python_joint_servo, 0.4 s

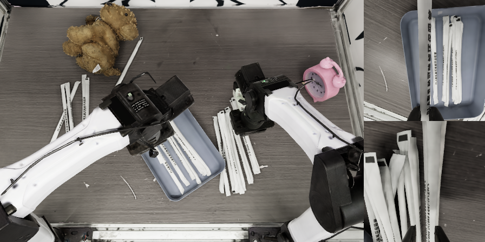R joints 18 103 68 -56 -2 5, 296 -208 48, -3 2 -100, 22 -97 -2, 17. L joints -49 105 98 -78 -7 -79, 237 47 167, 11 4 -99, 49 -87 2, 7. Camera 52 -29 843, 32 0 -95, 0 -100 0
right.servo_j([0.309, 1.801, 1.189, -0.970, -0.030, 0.080])
right.gripper.move(0.017)
left.servo_j([-0.862, 1.837, 1.706, -1.358, -0.121, -1.378])
left.gripper.move(0.007)

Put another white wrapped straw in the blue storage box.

right.servo_j([0.294, 1.773, 1.169, -0.971, -0.011, 0.066])
right.gripper.move(0.015)
left.servo_j([-0.977, 1.915, 1.661, -1.283, -0.139, -1.546])
left.gripper.move(0.005)
